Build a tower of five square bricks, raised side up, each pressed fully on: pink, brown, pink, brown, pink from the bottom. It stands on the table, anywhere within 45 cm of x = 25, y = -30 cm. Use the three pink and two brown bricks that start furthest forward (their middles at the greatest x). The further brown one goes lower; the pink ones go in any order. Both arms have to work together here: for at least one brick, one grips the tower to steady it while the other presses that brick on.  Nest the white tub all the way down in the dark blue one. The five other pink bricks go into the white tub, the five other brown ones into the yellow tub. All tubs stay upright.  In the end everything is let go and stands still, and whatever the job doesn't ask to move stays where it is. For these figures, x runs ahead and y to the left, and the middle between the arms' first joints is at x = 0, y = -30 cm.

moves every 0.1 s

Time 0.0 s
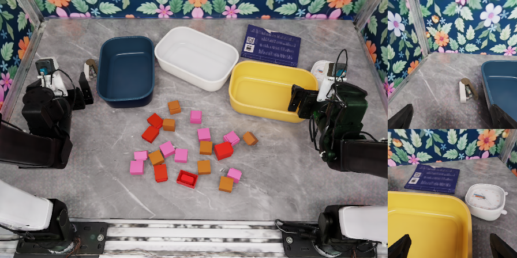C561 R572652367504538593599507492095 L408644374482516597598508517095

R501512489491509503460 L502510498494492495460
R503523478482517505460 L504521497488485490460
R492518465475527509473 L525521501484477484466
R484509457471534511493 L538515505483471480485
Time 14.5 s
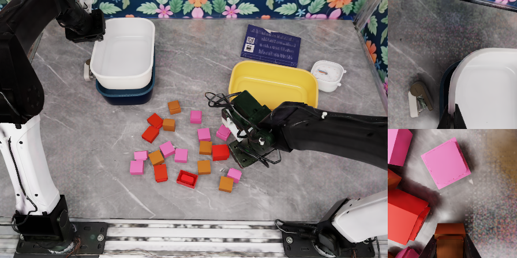C561 R525673327488597520586500551031 L426647410512589544599484504006

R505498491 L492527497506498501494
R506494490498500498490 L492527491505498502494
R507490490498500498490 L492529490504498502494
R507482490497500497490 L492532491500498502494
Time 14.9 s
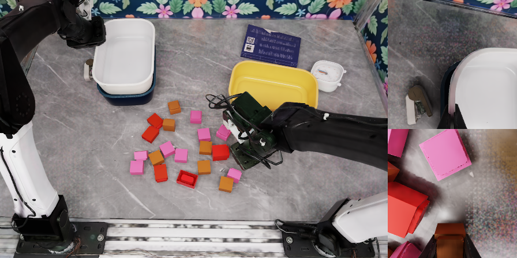C561 R527672325490598518586499552031 L426648409513584553599483502006

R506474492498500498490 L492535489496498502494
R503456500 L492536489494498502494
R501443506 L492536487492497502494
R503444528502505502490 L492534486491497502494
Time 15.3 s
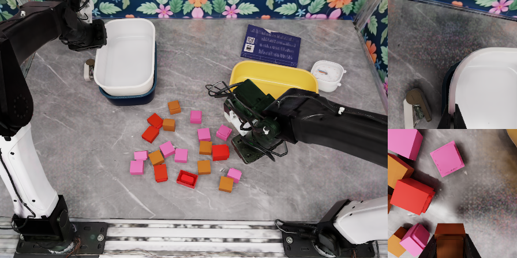C561 R526661327490598518586500551031 L426650409513582556599483502006

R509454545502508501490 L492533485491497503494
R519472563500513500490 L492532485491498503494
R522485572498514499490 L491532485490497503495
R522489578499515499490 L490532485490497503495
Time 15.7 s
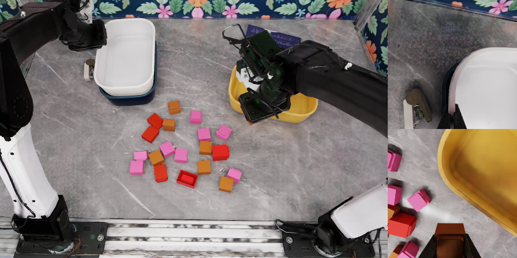C561 R532652349492598520593500536031 L426650409513582556599483502006

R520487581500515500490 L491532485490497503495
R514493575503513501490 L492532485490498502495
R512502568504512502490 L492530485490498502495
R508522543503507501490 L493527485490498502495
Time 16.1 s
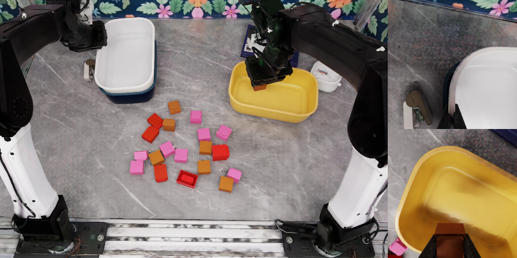C561 R538654374495597522598500522031 L426651410513581557599483502006

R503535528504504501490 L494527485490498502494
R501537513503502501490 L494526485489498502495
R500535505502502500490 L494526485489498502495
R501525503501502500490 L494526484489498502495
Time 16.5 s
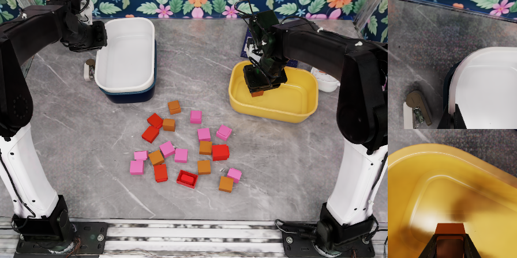C561 R538667376496598521598500520031 L426651410513581557599483502006

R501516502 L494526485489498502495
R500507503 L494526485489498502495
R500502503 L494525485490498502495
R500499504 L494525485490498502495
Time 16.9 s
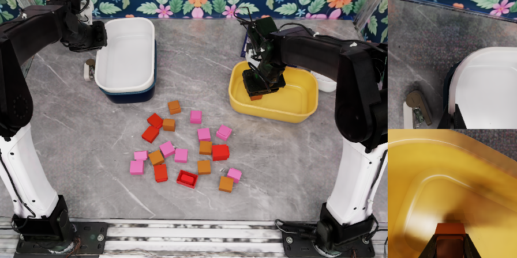C561 R538670376495598522598500520031 L426651410513581557599483502006

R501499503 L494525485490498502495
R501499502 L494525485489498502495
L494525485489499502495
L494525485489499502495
